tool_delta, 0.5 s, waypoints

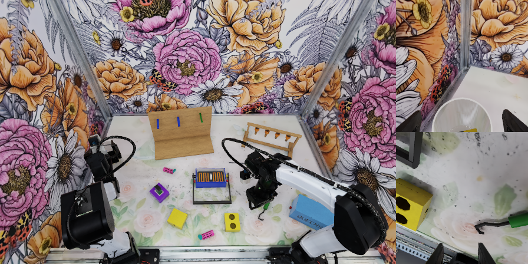R 227 800 307, -12 98 -18, 88 19 44, 34. L -403 708 523, -39 14 91, 92 0 39, 81. Camera 880, 0 76 65, 100 0 0

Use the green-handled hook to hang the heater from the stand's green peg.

R496532496505490553499 L500500500500500500499
